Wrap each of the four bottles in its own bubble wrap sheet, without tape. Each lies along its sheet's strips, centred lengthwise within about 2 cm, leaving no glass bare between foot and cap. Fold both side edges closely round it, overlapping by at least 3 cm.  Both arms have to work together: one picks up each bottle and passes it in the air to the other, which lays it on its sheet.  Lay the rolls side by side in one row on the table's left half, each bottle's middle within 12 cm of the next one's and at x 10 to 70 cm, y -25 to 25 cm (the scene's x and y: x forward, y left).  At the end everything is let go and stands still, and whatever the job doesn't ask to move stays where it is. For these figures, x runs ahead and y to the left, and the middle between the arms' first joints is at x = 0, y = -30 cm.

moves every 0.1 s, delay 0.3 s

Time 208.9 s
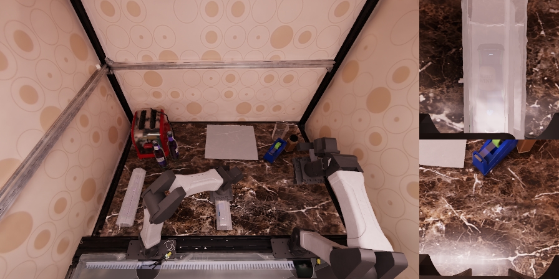C550 R598672331499591541600500504050 L516718328499597524600500504050

L508479503502500497490
L509476505502500495490
L511473506503500494490
L512471508503500493490
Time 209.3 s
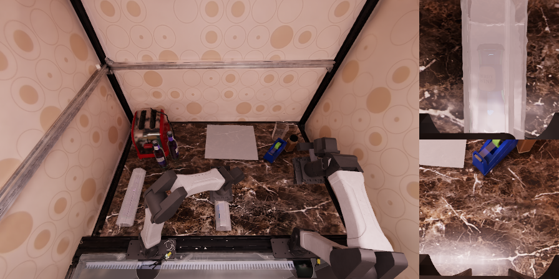C550 R598672331499591541600500504050 L515717326495597523600504504050

L512469508503500493490
L512471508504500493490
L512474508504500492490
L511477507504500493490
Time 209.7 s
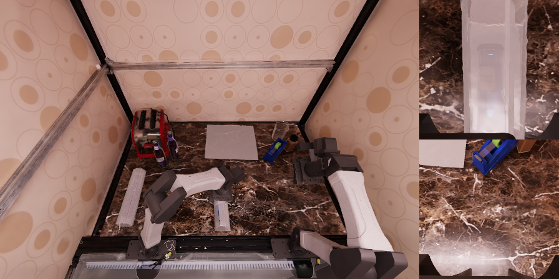C550 R598672331499591541600500504050 L514715326493597521600506504050

L510477507504500493490
L510477507504500493490
L510477507504500493490
L509479506503500493490
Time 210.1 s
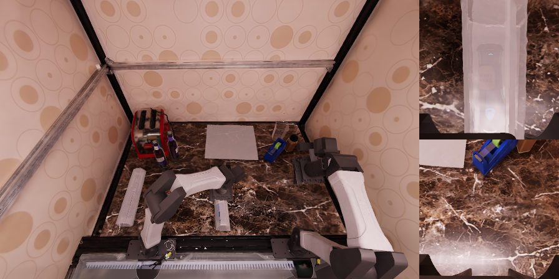C550 R598672331499591541600500504050 L514714326493597521600506504050

L507482505503500494490
L505486503502500496490
L503492502
L502496502
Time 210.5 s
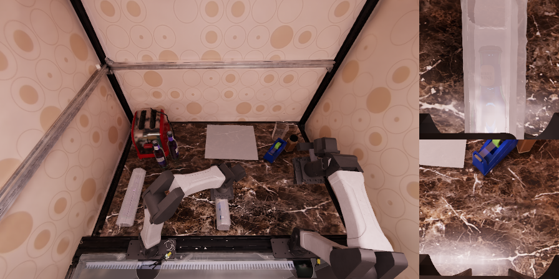C550 R598672331499591541600500504050 L516711327496597523600503504050

hold
hold
hold
L497496500
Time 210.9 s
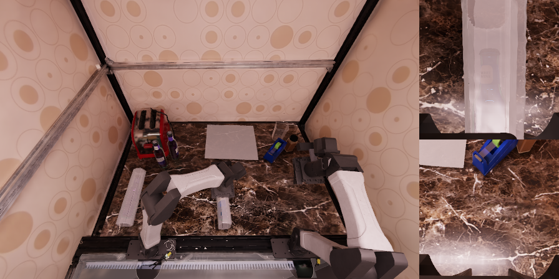C550 R598672331499591541600500504050 L517709328499597525600500504049

L494493500
L492490499
L491488500
L492493501
L494498501
L497502501
L497503500
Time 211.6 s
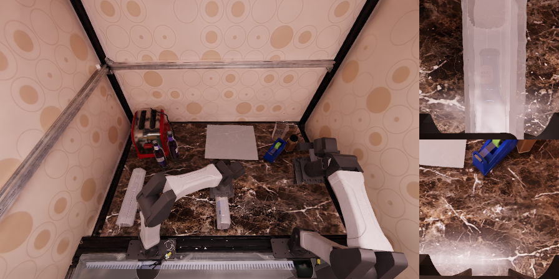C550 R598672331499591541600500504050 L515705327500597525600499504049

L497503500
L497503500
L497503500
L497503500
L498503500
L498503499
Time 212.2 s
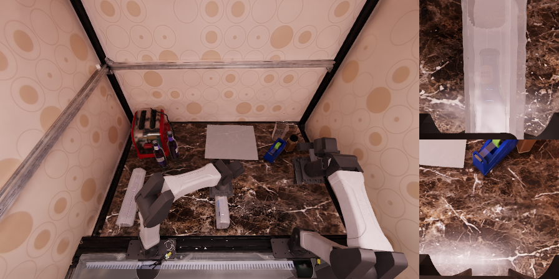C550 R598672331499591541600500504050 L515704327500597525600499504049

L498503499
L499503499
L498503499
L483503500
L469502500
L463501500
L462499501
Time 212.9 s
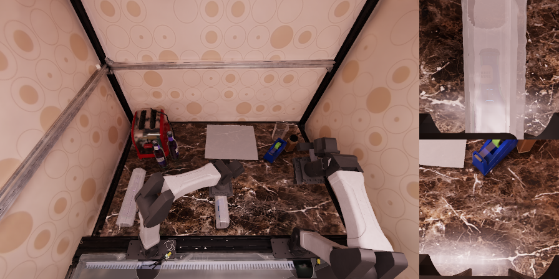C550 R598672331499591541600500504050 L514704328500597525600499504049

L462499501501503499490
L465501499500503500490
L462502499499503501490
L462503499499504501490
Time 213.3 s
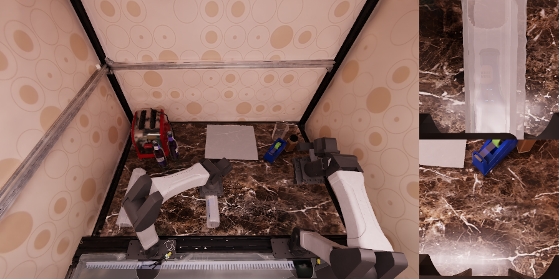C550 R598672331499591541600500504050 L502704328499597525600499506049

L465503499499504501490
L464503499500504501490
L463503499500504500490
L465504498499504501490
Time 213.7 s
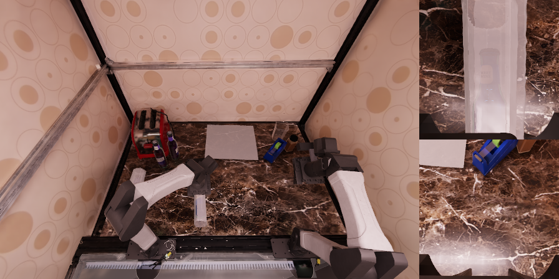C550 R598672331499591541600500504050 L489704329499597525600499506049

L463504498499504501490
L463505498498504501490
L465505498498504501490
L464505498499505501490
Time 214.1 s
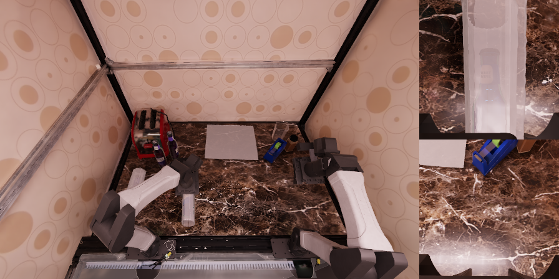C550 R598672331499591541600500504050 L477703329500597526600499505049

L463505497498506501490
L466505497498505501490
L465505498498506501490
L463506497498506500490
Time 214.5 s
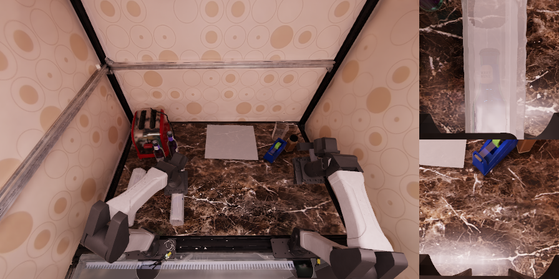C550 R598672331499591541600500504050 L464703330500597526600498506049

L466506497498506501490
L465506497498506501490
L464507498497506500490
L470507497497506500490
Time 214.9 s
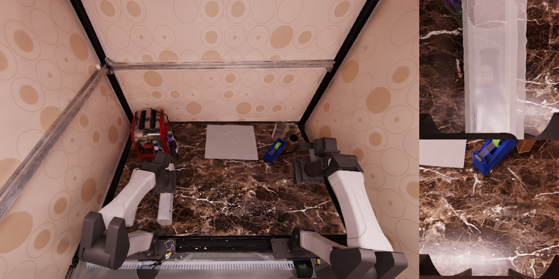C550 R598672331499591541600500504050 L451703330500597526600498506049

L474510497497507500490
L478512497497506500490
L485512497497505500490
L488515497497504500490
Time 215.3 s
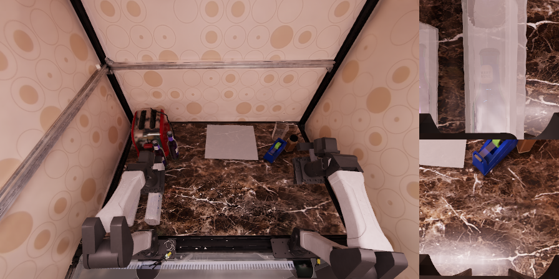C550 R598672331499591541600500504050 L439703330500597526600499505049

L490518497496504499490
L492517496496503499490
L497517495495502499490
L500518495495502499490
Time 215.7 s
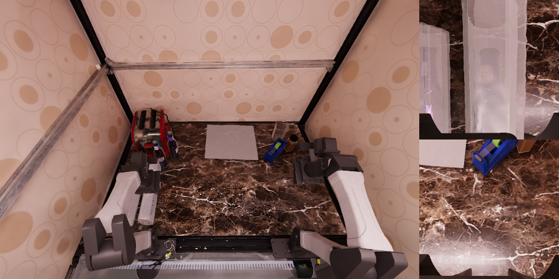C550 R598672331499591541600500504050 L434704331501596528600499502049

L501518496495501499490
L501519496495501499490
L501516495495500499490
L501514495494500499490
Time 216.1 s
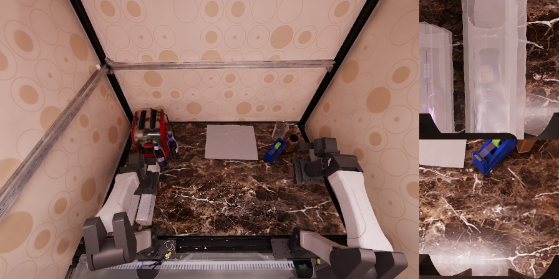C550 R598672331499591541600500504050 L432706331501596528600499501049

L501514495495500499514
L501516496495500499500
L501517495495500499500
L501519493494500499488
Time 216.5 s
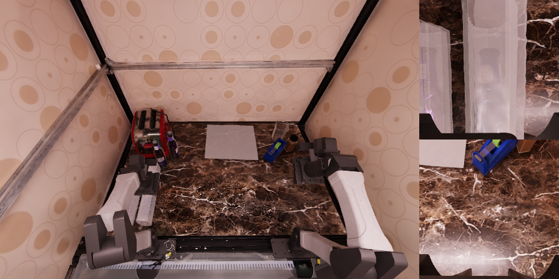C550 R598672331499591541600500504050 L432707331501596528600499500049

L501521491493500499493
L501523490492500499500
L500522489492500500500
L500521487492500500500
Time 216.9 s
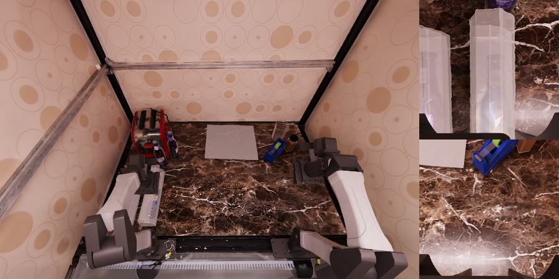C550 R598672331499591541600500504050 L432708332502595530600498500053

L500519487492500500500
L500518488492500500500
L500517488492499500500
L500517488492499500500
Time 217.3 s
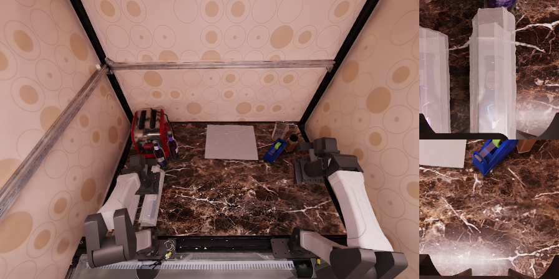C550 R598672331499591541600500504050 L432709333502595531600498500056

L500515489493499500500
L499510492495499500500
L498505496497499501500
L498502499
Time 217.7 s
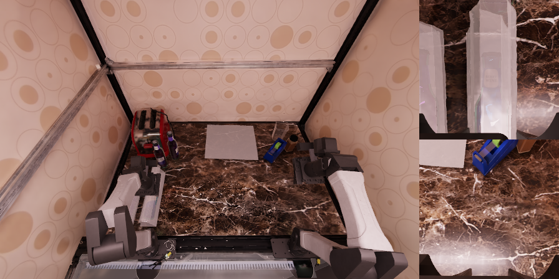C550 R598672331499591541600500504050 L433711331503596527600497500056

hold
hold
hold
hold
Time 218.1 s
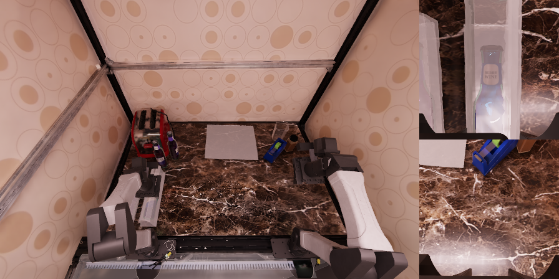C550 R598672331499591541600500504050 L433713330503597524600497500056

hold
hold
hold
hold
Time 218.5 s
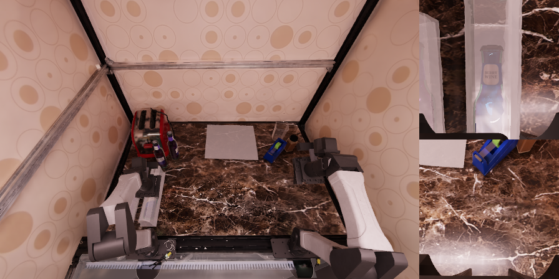C550 R598672331499591541600500504050 L432713330503597524600497500056

L501498500
L501498500
R487502508501500500500 L501498501501500499506
R475504517503501500500 L501498501501500499506
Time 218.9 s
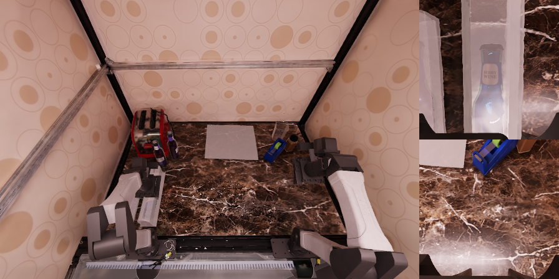C550 R598672331499591541600500504050 L432714330502597523600498500056

R467507522503502501500 L501498501
R478508514501505500500 L501498501
R479510513500507500500 L501498501501501499505
R475511517502507499500 L502498501501501499505
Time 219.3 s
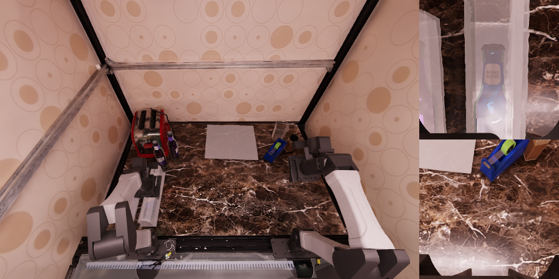C550 R592672335496590544600500507050 L432714330502597523600498500063

R469513521502506499500 L502498501
R480512513500507499500 L501498501
R481511513500507499500 L501498501501501500506
R476510517502507499500 L501498501501500500506
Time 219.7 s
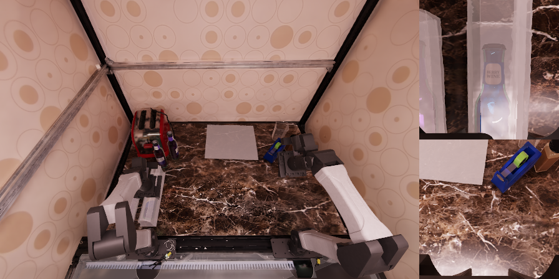C550 R582673341496588548600501507050 L432714329502597523600498500068

R468510522503505499500 L501499501
R478507516503506499500
R478503519504506500500
R474500523506506500500
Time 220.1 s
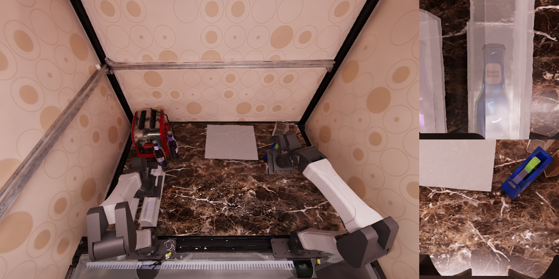C550 R574677346497587549600500505050 L432713330502597524600498500074

R466503528506505500500
R465506527506505500500
R467508528506505500500
R470507526506505500500
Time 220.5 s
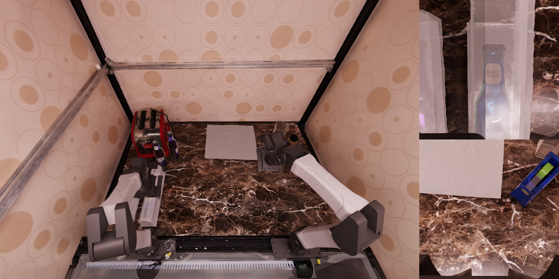C550 R565680352499586551600499503050 L432713330502597524600498500074

R471510526505505500500 L500495501502500500500
R470512527505505500500 L500491502505500500500
R474512524504504500500 L500489503506500501500
R474514523504504500500 L500487502505501501500
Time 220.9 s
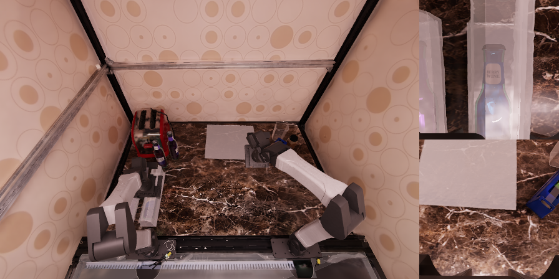C550 R554685360500584555600499501050 L432713330501597524600498500074

R473514525504503500500 L500486500503500501500
R474512523504503500500 L500486500
R473515523504503500500 L499478503501500501500
R473514523504503500500 L498471506499500501500
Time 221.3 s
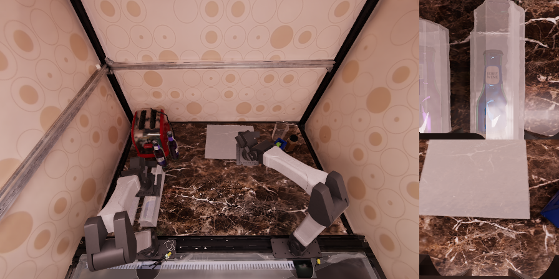C550 R545690367501582557600499499050 L432709330501595530600499500074

R474514523504502501500 L497467511
R483509515503502500500 L497475513503500502500
R485506513502502500500 L497480509501500502500
R485504513503502500500 L498481506499500501500
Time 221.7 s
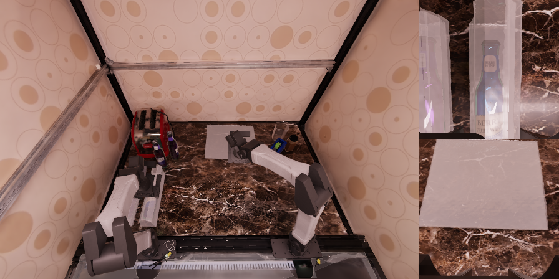C550 R537696374502580559600499498050 L432704327501597526600498500074

R484506513503502501500 L497481509
R486507510 L497484510500500502500
R487506509 L497487508
R488504509 L498489507
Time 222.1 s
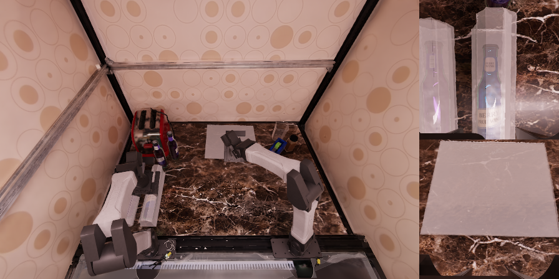C550 R533699378502579561600499498050 L432699328502597525600498500074

R488504509 L498489508
R488504509 L498489508499500502500
R488505509 L498489508
R490503507 L498491508
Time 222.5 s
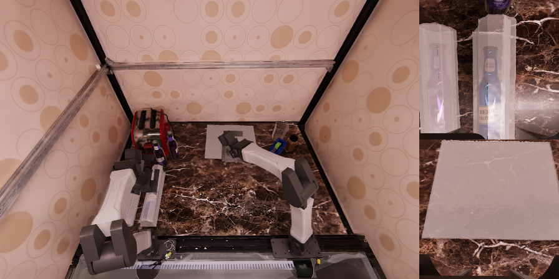C550 R530701379503579561600499497050 L432695328502597525600498500074

R492502505 L498494508
R494501504 L498495507
R494500504 L498495507
R494501504 L497495507
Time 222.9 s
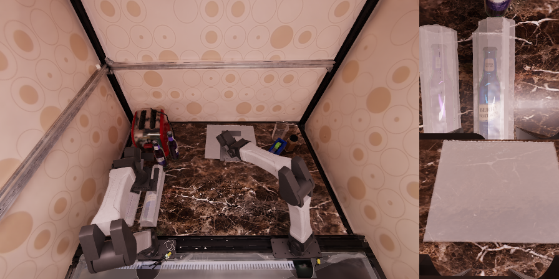C550 R529702381503579561600499497050 L432694328502597524600498500074

R494500504 L497495507
R496501503 L498497506
R498501502 L499499503
hold
hold
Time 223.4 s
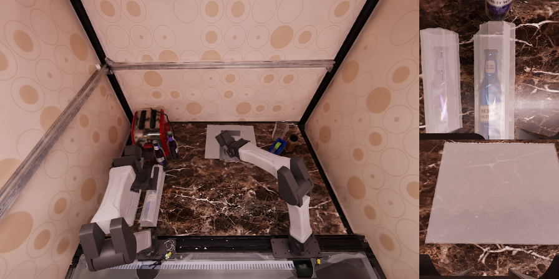C550 R528702382503579562600499497050 L432693329501597524600499500074

hold
hold
hold
hold
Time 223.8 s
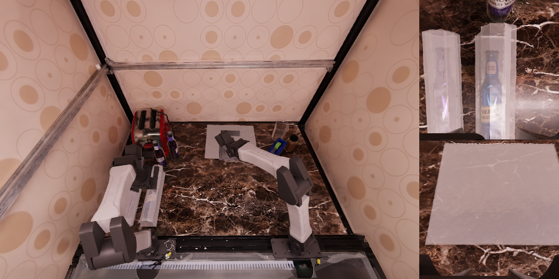C550 R527702382503578562600499496050 L432692330500597524600500500074

L508500500501500508480
L515501500502501516480
L519502499504500522473
L515503495506496526487
L511505492506494528470
L508506492506492528488
L505508493505492529476
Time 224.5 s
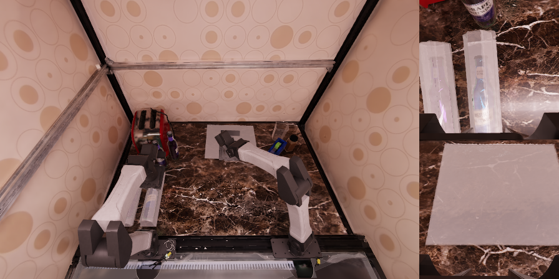C550 R527702382503578562600499496050 L440692332487596526599515492035

L503511493504492530493
L498513496505493530500
L495514499507494529500
L492515501507495528500
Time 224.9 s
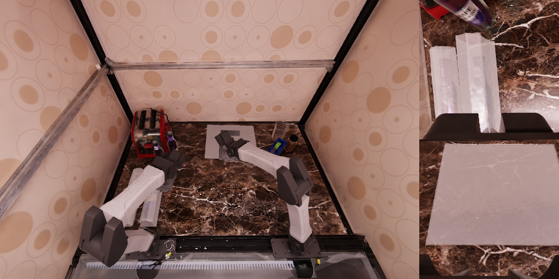C550 R527702382503578562600499496050 L447693330462587531590542492001

L492516500506496528500
L492516499505497528500
L494516499505498527500
L493513501506498520500
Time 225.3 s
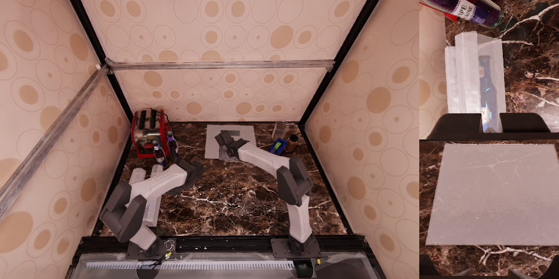C550 R527702382503578562600499496050 L448698330437571532573568494000

L492510504507498514500
L487505504507499507500
L484503502505500504500
L479501499502500503500
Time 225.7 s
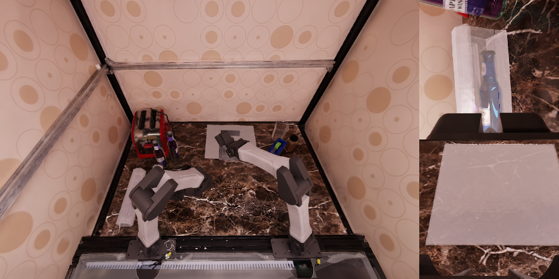C550 R527702382503578562600499496050 L447704329419550531551586494000

L475500495499499503500
L476497495
L478494495
L479494494
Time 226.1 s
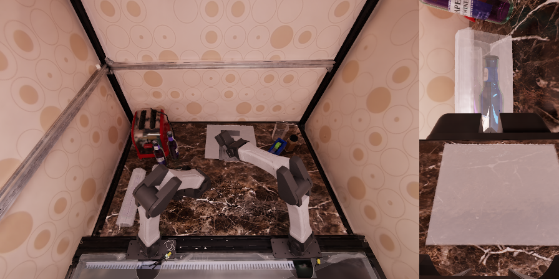C550 R527702382503578562600499496050 L444706331417545534548588500000

L480494494
L484496494497500502500
L485497494497500502500
L485498494
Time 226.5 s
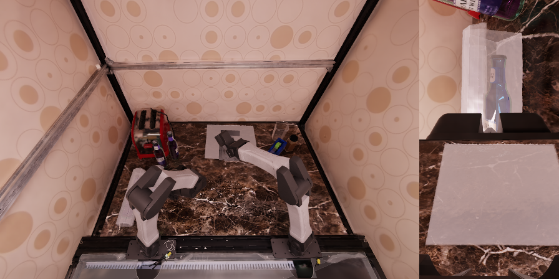C550 R527702382503578562600499496050 L440705331417545534548588501000

L484498493
L484497493
L485497493
L485498493
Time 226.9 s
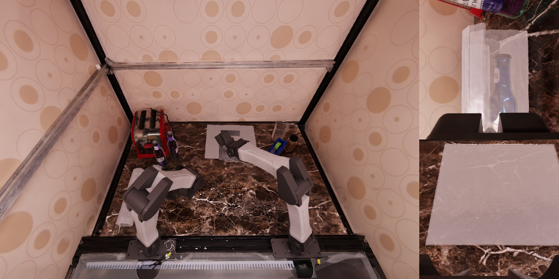C550 R527702382503578562600499496050 L437704331417544533547588500000

L487499493
L488499492
L490499492
L491499493
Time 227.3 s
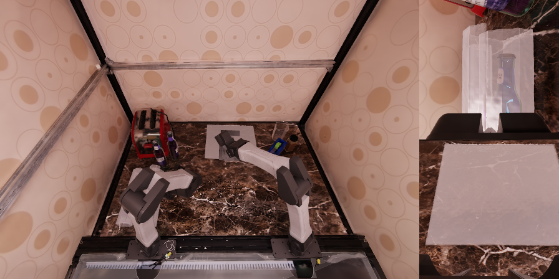C550 R527702382503578562600499496050 L435704331417544534547588500000

L491499493
L491499493
L494499494
L497500497
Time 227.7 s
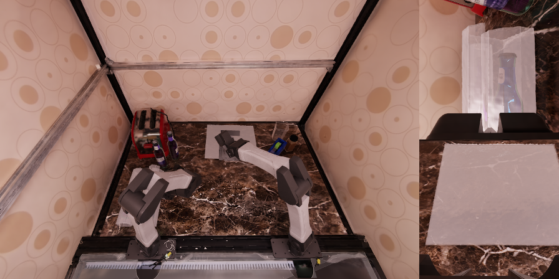C550 R527702382503578562600499496050 L435704331417544533546589499000

L498500498
hold
hold
hold
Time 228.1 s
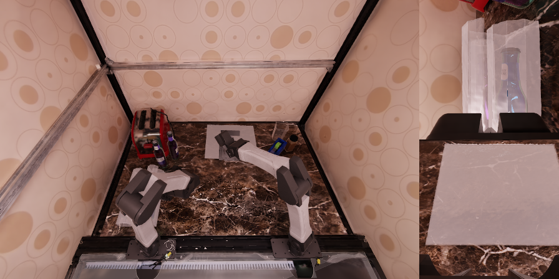C550 R527702382503578562600499496050 L433704330416544533546589498000

hold
L506500500
L512500500
L518500502
L524502505
